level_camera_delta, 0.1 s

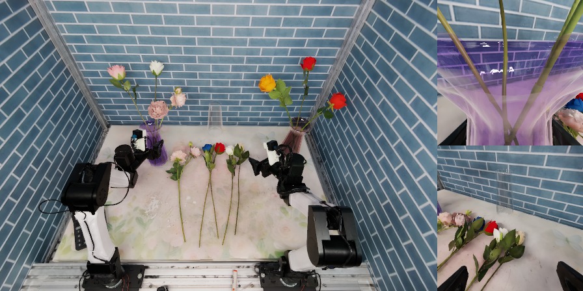R 187 722 548, -49 26 83, 86 -1 51, 92. L -288 761 660, 39 8 91, 92 -9 -39, 78. Camera 900, 1 77 64, 100 -2 0

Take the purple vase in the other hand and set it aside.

R491498499499494501500 L505465496509505499459
